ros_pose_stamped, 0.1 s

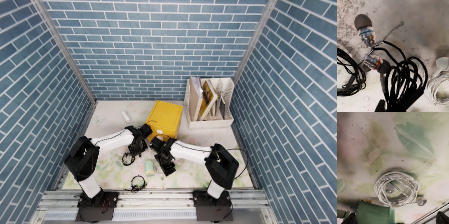R 153 -40 60, -9 16 -98, -85 -52 -1, 84. L 248 111 53, 5 4 -100, 50 -87 -1, 10. Camera -117 -51 891, 64 -2 -77, -1 -100 2
right_pose: {position: {x: 0.1530, y: -0.0402, z: 0.0598}, orientation: {x: -0.868, y: 0.488, z: 0.076, w: 0.047}}
right_gripper: {position: 0.0843}
left_pose: {position: {x: 0.2484, y: 0.1110, z: 0.0533}, orientation: {x: -0.966, y: -0.256, z: -0.030, w: 0.014}}
left_gripper: {position: 0.0098}

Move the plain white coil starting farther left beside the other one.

right_gripper: {position: 0.0828}
left_pose: {position: {x: 0.2484, y: 0.1139, z: 0.0533}, orientation: {x: -0.967, y: -0.253, z: -0.031, w: 0.013}}
left_gripper: {position: 0.0000}
